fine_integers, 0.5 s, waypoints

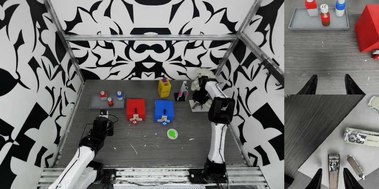R 492 -374 25, 6 -6 -100, -73 -69 0, 35. L 262 274 110, 73 0 -68, 1 -100 0, 46. Camera -128 72 892, 63 -1 -78, -1 -100 1
49213,-37353,2540,28481,-12304,1203,3452,26249,27351,10962,-28782,-98,-12563,4586

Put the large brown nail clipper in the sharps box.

49152,-37400,1543,28521,-12199,1152,3347,26239,27358,10948,-28780,-98,-12557,4594
